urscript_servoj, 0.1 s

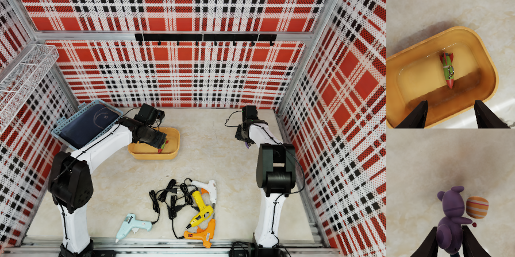R joints 0 121 92 -32 8 17, 516 -335 61, 46 -15 -88, -35 -93 -2, 27. L joints -27 114 97 -44 -3 -1, 448 87 133, 45 -17 -88, -42 -91 -4, 58. Camera -116 -71 894, 64 -1 -77, 0 -100 1
servoj([-0.0057, 2.1178, 1.6060, -0.5643, 0.1442, 0.3053]) # right
rq_move(176) # right
servoj([-0.4672, 1.9933, 1.6924, -0.7637, -0.0502, -0.0093]) # left
rq_move(87) # left

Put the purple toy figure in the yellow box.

servoj([0.0330, 2.0244, 1.5710, -0.6068, 0.0490, 0.2320]) # right
rq_move(255) # right
servoj([-0.4766, 1.9103, 1.6013, -0.6341, -0.0253, 0.1489]) # left
rq_move(85) # left
